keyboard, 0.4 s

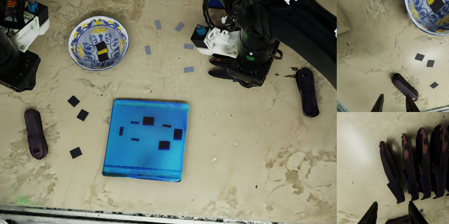R 124 809 338, 4 100 -5, 41 3 91, 43. L -296 753 308, 0 100 0, 90 0 -44, 29. Camera 860, -4 95 31, 100 4 0

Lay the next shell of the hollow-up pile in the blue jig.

R> d33 f1 s9 e15 L> x1
